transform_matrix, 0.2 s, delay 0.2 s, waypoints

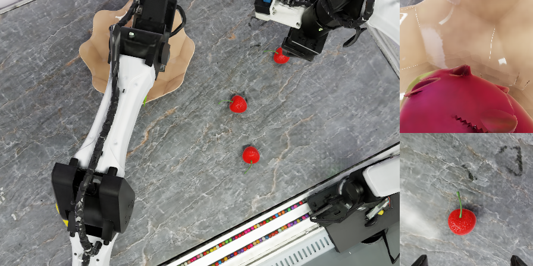R 348 -321 107, 20 8 -98, 67 -74 8, 66. L 499 -8 45, 51 16 -84, -40 -83 -40, 75. Camera 145 4 747, 17 -9 -98, -45 -89 1
right matrix: 0.717 0.667 0.203 0.348 0.666 -0.741 0.081 -0.321 0.205 0.077 -0.976 0.107; gripper: 0.066
left matrix: 0.759 -0.398 0.515 0.499 -0.540 -0.826 0.158 -0.008 0.363 -0.398 -0.843 0.045; gripper: 0.075

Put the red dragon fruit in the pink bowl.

right matrix: 0.719 0.665 0.203 0.349 0.664 -0.743 0.082 -0.321 0.205 0.076 -0.976 0.106
left matrix: 0.746 -0.400 0.533 0.505 -0.522 -0.848 0.094 -0.021 0.414 -0.349 -0.841 0.048; gripper: 0.034
